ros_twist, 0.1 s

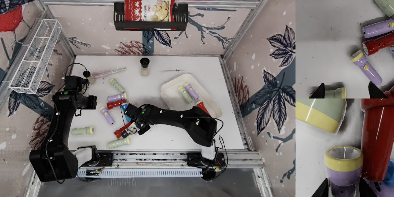R 170 71 32, 2 21 -98, 79 59 14, 44. L 266 330 152, 33 -1 -94, 0 -100 1, 61. Camera -90 32 911, 46 -2 -89, 0 -100 2

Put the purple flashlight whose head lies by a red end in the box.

right_twist: {linear: {x: -0.001, y: 0.001, z: 0.005}, angular: {x: 0.00, y: 0.00, z: 0.00}}
right_gripper: {position: 0.044}
left_twist: {linear: {x: 0.000, y: 0.000, z: 0.000}, angular: {x: 0.00, y: 0.00, z: 0.00}}
left_gripper: {position: 0.061}
